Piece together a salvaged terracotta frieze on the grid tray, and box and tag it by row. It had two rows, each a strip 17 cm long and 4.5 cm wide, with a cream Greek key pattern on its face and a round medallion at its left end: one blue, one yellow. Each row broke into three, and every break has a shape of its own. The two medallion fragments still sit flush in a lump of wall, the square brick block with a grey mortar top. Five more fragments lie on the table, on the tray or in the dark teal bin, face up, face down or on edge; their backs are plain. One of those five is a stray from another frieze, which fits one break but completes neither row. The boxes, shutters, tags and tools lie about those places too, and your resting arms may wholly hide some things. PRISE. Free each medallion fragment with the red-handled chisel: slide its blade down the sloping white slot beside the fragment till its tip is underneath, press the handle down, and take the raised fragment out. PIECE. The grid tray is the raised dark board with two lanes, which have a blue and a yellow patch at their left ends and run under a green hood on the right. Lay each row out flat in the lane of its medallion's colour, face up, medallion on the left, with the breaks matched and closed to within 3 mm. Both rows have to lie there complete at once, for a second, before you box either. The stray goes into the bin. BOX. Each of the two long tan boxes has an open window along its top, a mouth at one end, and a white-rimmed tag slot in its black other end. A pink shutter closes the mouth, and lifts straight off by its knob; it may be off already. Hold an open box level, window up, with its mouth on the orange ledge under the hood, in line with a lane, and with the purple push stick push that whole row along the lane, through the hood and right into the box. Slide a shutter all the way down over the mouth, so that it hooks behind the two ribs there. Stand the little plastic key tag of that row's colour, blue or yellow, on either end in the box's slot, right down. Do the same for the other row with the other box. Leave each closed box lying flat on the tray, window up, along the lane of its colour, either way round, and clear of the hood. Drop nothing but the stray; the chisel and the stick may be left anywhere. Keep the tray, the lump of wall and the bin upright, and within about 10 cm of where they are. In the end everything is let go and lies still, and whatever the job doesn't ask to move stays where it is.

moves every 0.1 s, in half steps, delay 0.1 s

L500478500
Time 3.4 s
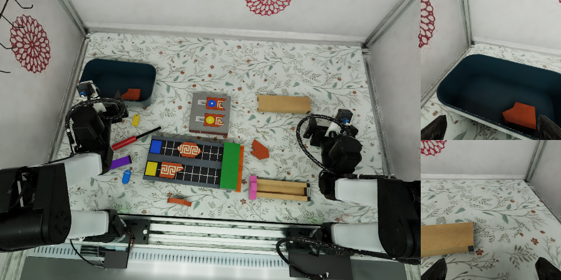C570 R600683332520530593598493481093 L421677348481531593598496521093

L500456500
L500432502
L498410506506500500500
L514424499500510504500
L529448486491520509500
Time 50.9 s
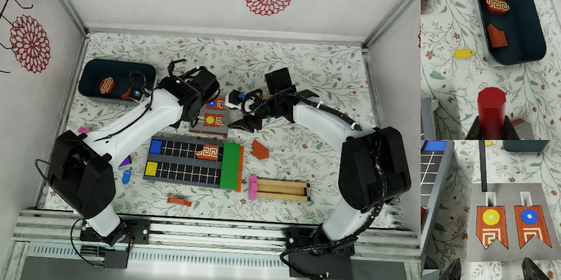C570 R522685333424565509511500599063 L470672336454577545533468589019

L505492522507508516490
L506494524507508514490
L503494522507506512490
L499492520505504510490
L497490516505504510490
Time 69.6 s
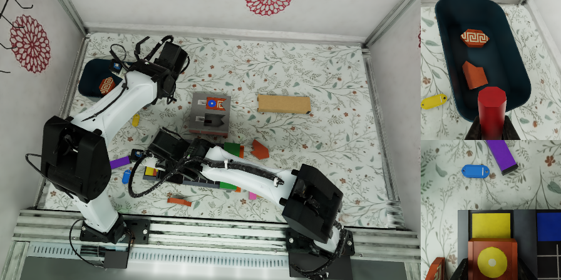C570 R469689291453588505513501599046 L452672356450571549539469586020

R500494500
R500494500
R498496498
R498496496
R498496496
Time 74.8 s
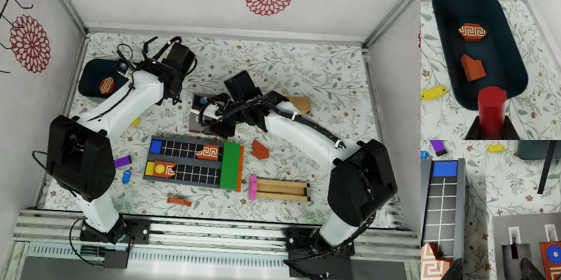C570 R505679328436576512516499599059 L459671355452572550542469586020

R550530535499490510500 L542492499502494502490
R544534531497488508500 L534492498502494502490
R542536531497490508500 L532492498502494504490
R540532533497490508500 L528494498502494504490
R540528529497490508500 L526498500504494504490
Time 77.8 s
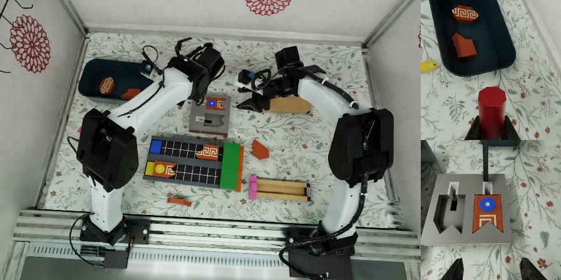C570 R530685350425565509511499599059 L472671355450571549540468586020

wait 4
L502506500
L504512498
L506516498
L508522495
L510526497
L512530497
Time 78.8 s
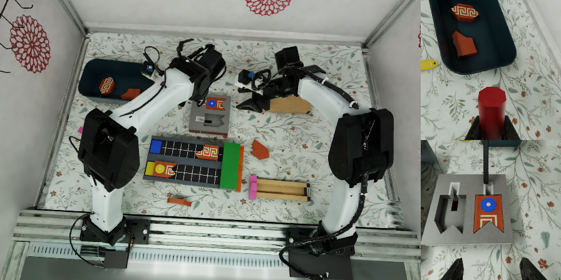C570 R530685349425565509511499599059 L473673354450571549540469586020

L514532499
L518538499
L524546498
L528554498498500498490
L526542496498500494490
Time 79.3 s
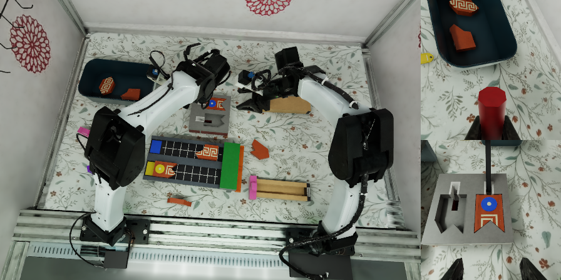C570 R530685349425565508511500599059 L477678355450570550540467586020

L518534497498498494490
L504534498497498478490
L492540501494498466490
L488544499491500454490
L480534501491500448490
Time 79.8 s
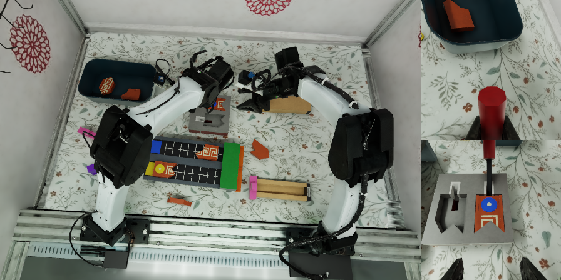C570 R530685349425565508511500599059 L480683354456575550537464586020

L478534501491502447490
L482534501493504446490
L484534501493504450490
L488530501493506456490
L490526499494506464490
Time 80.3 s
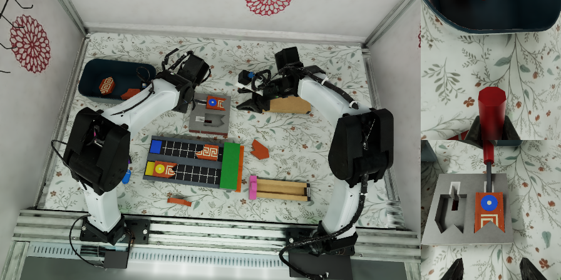C570 R530685349425565508511500599059 L477690354484588546521458588020

L492524499496506468490
L492522499498504470490
L492522499498504470490
L494520498498504474490
L494516498499504482490
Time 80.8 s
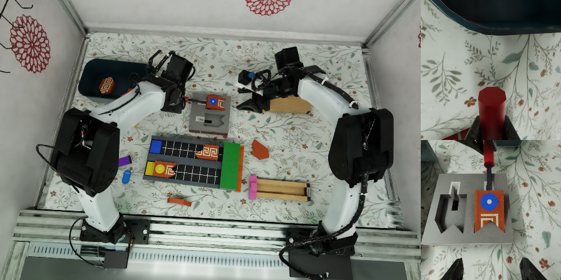C570 R530685349425565508511500599059 L476693355501590543514457589020

L494510498499504490490
L494506496500504494490
L494504494
L494504494
L494504494
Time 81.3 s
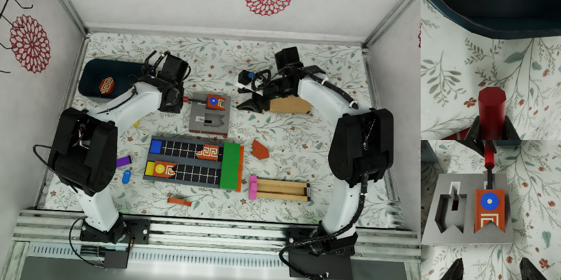C570 R530685349425565508511500599059 L476694355504590543512457589020

L494504494
L494502494
L494502494
L494500494
L493500492
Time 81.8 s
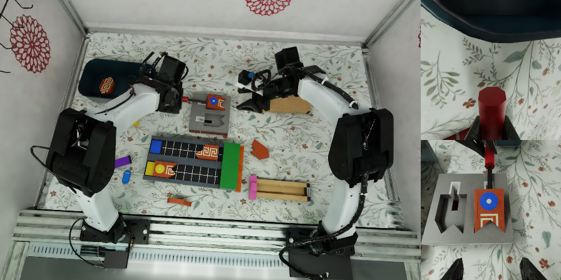C570 R530685349425565508511500599059 L476694355507590544513455589020

L495500492
L496500494
L498500494
L498502496
L498502496
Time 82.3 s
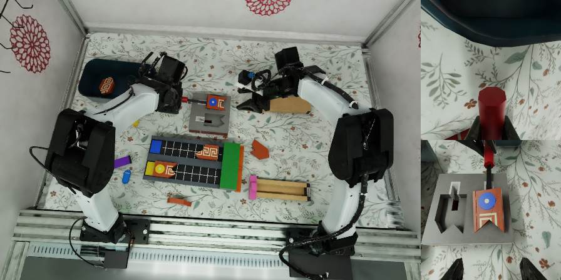C570 R530685349425565508511500599059 L476694355507590544513456589019

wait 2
R474504500500498496500
R450508499500496494500
R432510504501494492500
R422512509503494490500
R447508515503498492500
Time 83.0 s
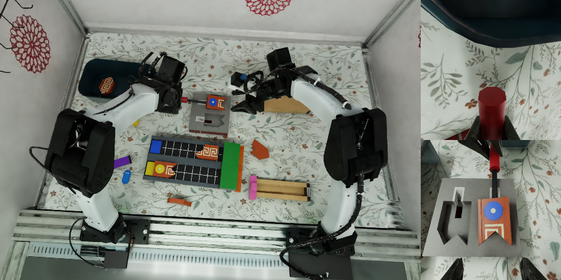C570 R521687347426567505506500600059 L476694355506590543513456589020

R461510519501502492500
R467510520501504492500
R467510522501504492500
R473510516502502494500
R473512512
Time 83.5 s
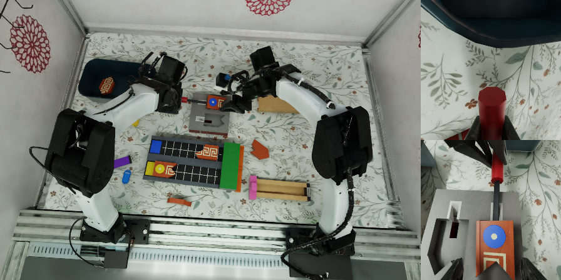C570 R514688349428570504505499600059 L476694355506590543513456589020

R479514511
R483514515
R481512517
R479510517
R477508518
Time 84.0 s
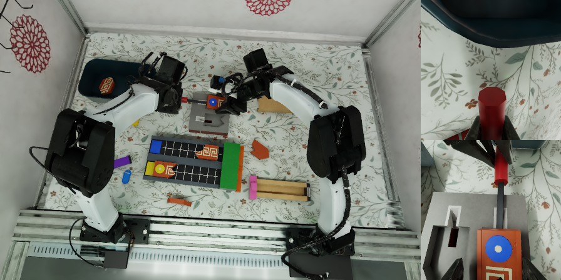C570 R512691348429571503505500600059 L476694355506590543513456589020

R481506517
R485504515
R487500515
R489498515
R489498515
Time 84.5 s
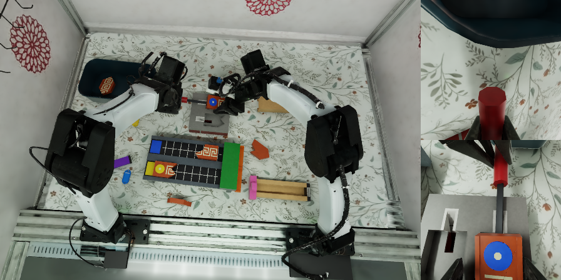C570 R511692348429571503505500600059 L476694355506590543513456589020

R489500515
R491500513
R497500508502502500471
R500498506502502500471
R500498504500502500483
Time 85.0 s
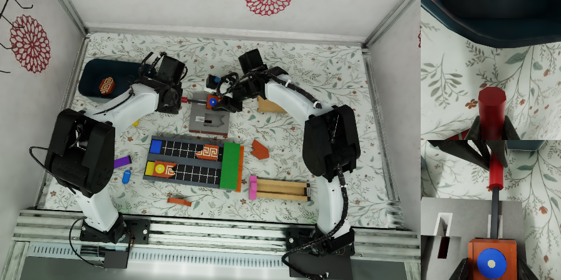C570 R509692350430571505506499600047 L476694355506590543513456589020

R502498500500500500484
R500498500500500500484
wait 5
R498484500
R496470500
R494458500
R492450499
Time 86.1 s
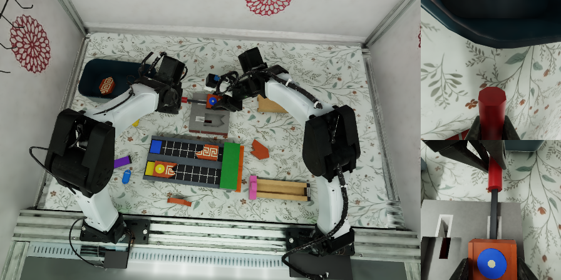C570 R509690351430571505506499600046 L476694355506590543513456589020

R502448494
R509450487
R513454487
R519452485
R521452485
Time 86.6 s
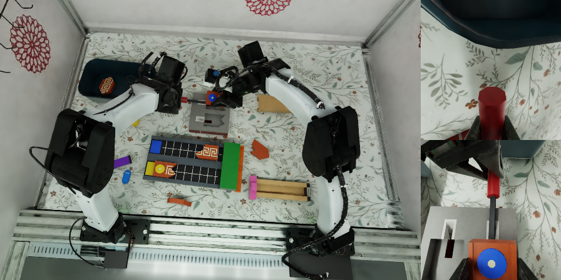C570 R509686351430572504506500600046 L476694355506590543513456589020

R521450483
R525450484
R527458482
R527464480
R525468476
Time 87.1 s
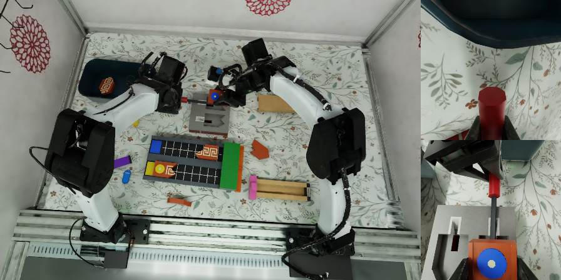C570 R511682350430572505507500600046 L476694355506590543513456589020

R519470479
R515470481
R511470485
R511472485
R509472485
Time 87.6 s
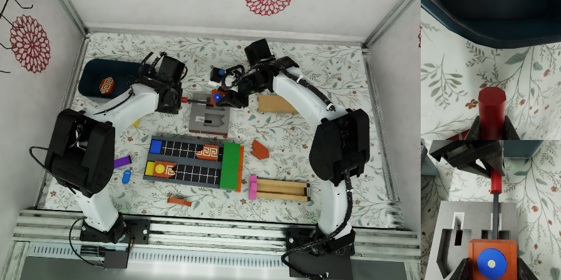C570 R512682349431572505507500600046 L476694355506590543513456589020

R509472485
R507472490
R504480494
R500494496
R498504494
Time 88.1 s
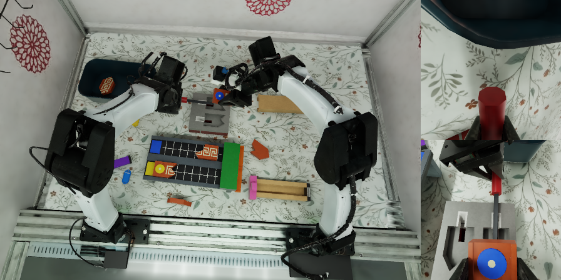C570 R514678348430571506506497600046 L476694355506590543513456589020

R498508494
R498506496
R498504500
R498504500
hold
